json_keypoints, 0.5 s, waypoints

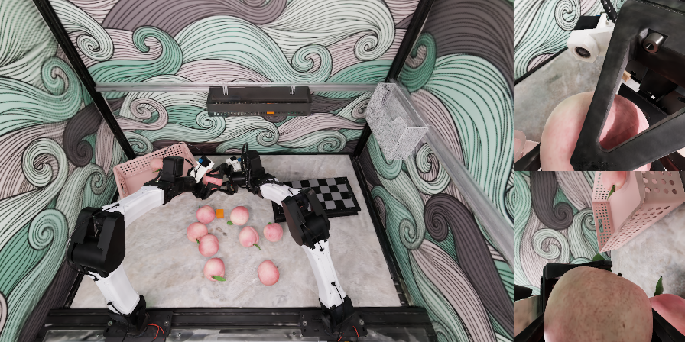R 455 103 159, 7 97 -22, -4 -21 -98, 76. L 457 109 151, 53 -64 -56, -77 -64 1, 74. Camera -124 -68 902, 65 0 -76, 0 -100 0
{"right": {"points": [447.3, -14.3, 185.2, 457.2, 112.9, 206.0, 453.5, 92.2, 112.3]}, "left": {"points": [394.1, 185.9, 218.1, 421.1, 79.1, 151.1, 493.4, 139.9, 150.0]}}

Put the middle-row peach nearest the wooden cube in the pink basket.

{"right": {"points": [446.8, -14.8, 185.4, 457.7, 111.8, 202.6, 454.2, 92.0, 114.9]}, "left": {"points": [395.9, 185.4, 226.8, 427.4, 80.2, 161.4, 494.3, 137.7, 160.7]}}
